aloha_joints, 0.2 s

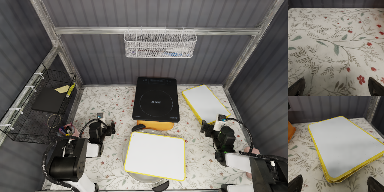R joints -4 84 17 46 3 4, 370 -333 97, 93 -10 -36, -13 -99 -6, 92. L joints 1 100 26 47 1 0, 404 311 46, 88 0 -47, 0 -100 1, 92. Camera -43 62 878, 62 0 -78, 0 -100 -1
[0.021, 1.751, 0.446, 0.819, 0.019, -0.003, 1.00, -0.062, 1.464, 0.303, 0.811, 0.060, 0.074, 1.00]

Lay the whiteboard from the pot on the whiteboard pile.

[0.021, 1.751, 0.446, 0.819, 0.019, -0.003, 1.00, -0.068, 1.448, 0.300, 0.772, 0.003, 0.094, 0.91]
